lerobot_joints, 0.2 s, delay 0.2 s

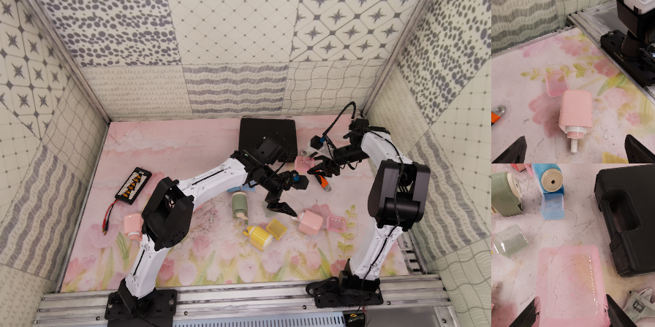R joints -11 113 86 -62 -49 -88, 389 -247 131, 15 74 -66, 98 -21 -2, 54. L joints -50 127 106 -39 50 56, 243 -171 154, -38 -75 -54, -88 47 -4, 84. Camera -100 9 906, 55 -3 -84, -5 -100 0
{"right_j1.pos": -10.6, "right_j2.pos": 112.7, "right_j3.pos": 86.1, "right_j4.pos": -62.4, "right_j5.pos": -48.7, "right_j6.pos": -87.7, "right_grip.pos": 58, "left_j1.pos": -49.6, "left_j2.pos": 126.7, "left_j3.pos": 105.8, "left_j4.pos": -39.0, "left_j5.pos": 49.8, "left_j6.pos": 56.4, "left_grip.pos": 90}

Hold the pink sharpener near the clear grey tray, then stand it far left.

{"right_j1.pos": -11.0, "right_j2.pos": 112.5, "right_j3.pos": 87.8, "right_j4.pos": -63.5, "right_j5.pos": -49.5, "right_j6.pos": -87.1, "right_grip.pos": 37, "left_j1.pos": -50.2, "left_j2.pos": 130.3, "left_j3.pos": 106.8, "left_j4.pos": -39.1, "left_j5.pos": 51.7, "left_j6.pos": 57.1, "left_grip.pos": 90}
